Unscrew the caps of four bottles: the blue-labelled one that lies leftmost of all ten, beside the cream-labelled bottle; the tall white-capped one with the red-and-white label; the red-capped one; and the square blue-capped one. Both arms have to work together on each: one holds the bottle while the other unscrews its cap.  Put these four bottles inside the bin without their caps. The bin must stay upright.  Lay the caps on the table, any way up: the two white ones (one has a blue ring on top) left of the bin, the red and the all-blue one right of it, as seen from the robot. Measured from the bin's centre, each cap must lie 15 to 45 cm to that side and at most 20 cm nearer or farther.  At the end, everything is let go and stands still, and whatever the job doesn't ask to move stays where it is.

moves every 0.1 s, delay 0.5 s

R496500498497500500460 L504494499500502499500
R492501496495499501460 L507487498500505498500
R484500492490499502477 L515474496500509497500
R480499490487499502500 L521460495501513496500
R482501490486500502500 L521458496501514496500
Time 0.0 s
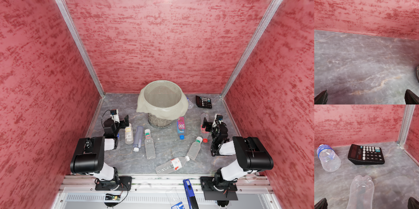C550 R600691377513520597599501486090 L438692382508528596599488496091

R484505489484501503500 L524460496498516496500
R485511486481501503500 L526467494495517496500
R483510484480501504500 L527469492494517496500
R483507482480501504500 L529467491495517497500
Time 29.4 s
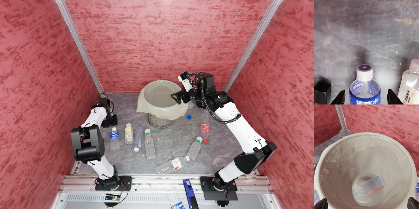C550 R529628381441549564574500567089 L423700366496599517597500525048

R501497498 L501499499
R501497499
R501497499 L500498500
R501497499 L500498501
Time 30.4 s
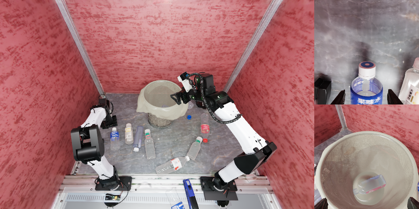C550 R529628380442550564574501567089 L422701364496599514596500528048

hold
L500498501
hold
hold
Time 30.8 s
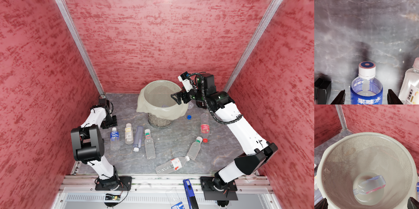C550 R529627380442550564574500567089 L422701364496599514596500528048

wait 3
L500505500
L501511500
L501523501
L501533502
L500538506
L499542510
L499539510
L499534508
L500523506
L500516504
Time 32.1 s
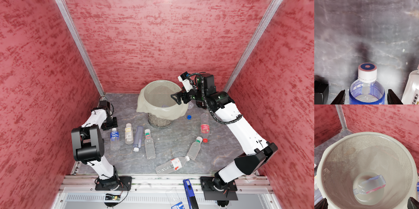C550 R529628380442550564574500567089 L423705363496599515596500528048

L501514502
L501514499
L501514498
L501514497497501500500
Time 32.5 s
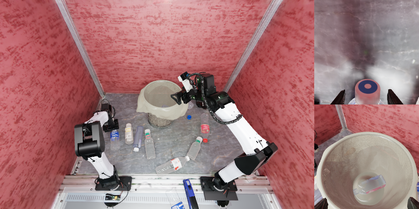C550 R529628380442550564574500567089 L422714365496599515596499528048

L502512497497501500460
L501507498498501500460
L501502500500500500471
L501502500500500500471
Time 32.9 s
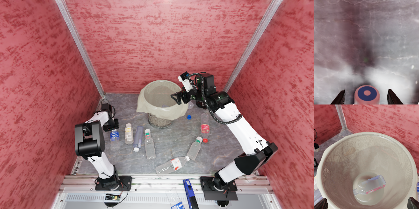C550 R529628380442550564574500567089 L422714367496598518596499528048

L501502500500501500471
R497500498499501502500 L501494500
R494501496498502503500 L501485500
R489501493498505507500 L501470500
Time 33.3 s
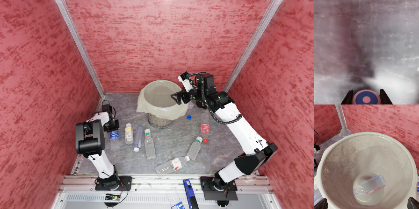C550 R529628380442550564574500567089 L422717366496599515596499528029

R484498489498506510500 L501456500501500500490
R484495488498508511500 L500447502
R483489487499510515500 L503440498506497496490
R482487486499513518500 L506438493508495493490
R487488490499511514500 L507453491506496493490
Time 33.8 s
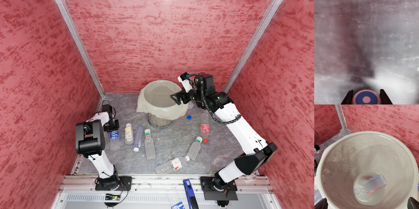C550 R528629380442550564575502566089 L422717366496599514596500528029

R486487491499512516500 L508459490508492489490
R485487492499513517500 L510464490511490485490
R481492487497515519500 L512463491514487481490
R478491486497515521500 L513462491516486479490
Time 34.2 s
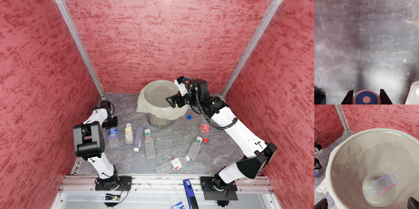C550 R522632375441548565578511562089 L422706367497599516596498528029

R480490488497517522500 L514464497517486478490
R482490489498518522500 L514466502517487477490
R482489489498518523500 L514467507518487477490
R482490490497518523500 L513465511518487476490
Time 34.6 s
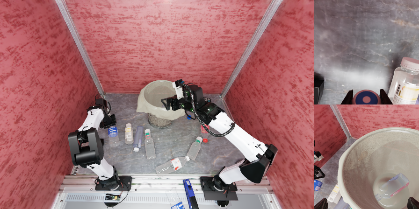C550 R516633371442544569581523554089 L424697364505597523593487534029

R482492491497518523500 L512464514519488476490
R482496493496518522500 L511463516520488477490
R480504493495518521500 L510463518520488477490
R479510494494518519500 L510462519520488477490
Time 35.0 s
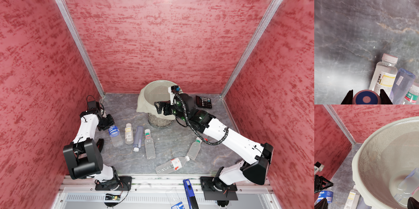C550 R507635365444538574582539542089 L427689361519591537583465544029

R479511493494518519500 L509461521521488477490
R479510493495517520500 L508460522521488477490
R480507493495517520500 L508459522522488477490
R480504493496517521500 L507456523522488477490
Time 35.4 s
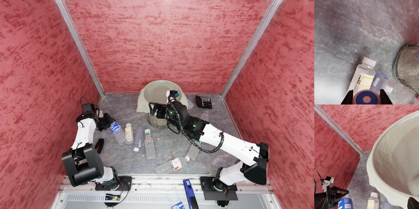C550 R499633360447529580577557530089 L429684364531580552566443548029

R480502492496518522500 L507454521523488477490
R479500492496518522500 L507452521523488478490
R479500492496517522500 L509450519524489478490
R480502492496517522500 L510447518524489478490
